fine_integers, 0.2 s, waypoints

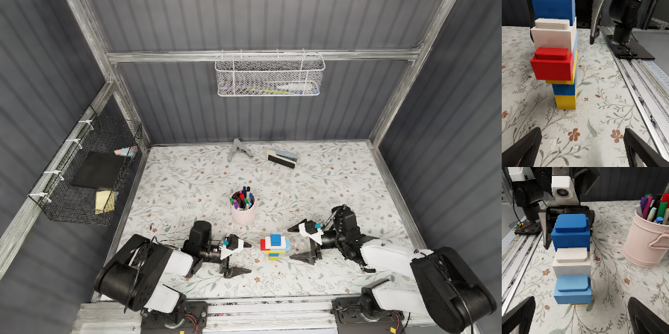R 183 -78 103, 5 95 -30, 100 -6 -2, 90. L 153 74 61, -5 -96 -29, -100 4 4, 80. Camera -128 60 889, 63 -1 -77, -3 -100 -1
18309,-7756,10312,-14824,-13795,-10694,8959,15266,7401,6119,13988,-14148,10004,7958

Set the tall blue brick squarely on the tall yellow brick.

17521,-9360,11003,-14335,-13921,-10523,9030,15249,7398,6130,13981,-14150,9988,8046
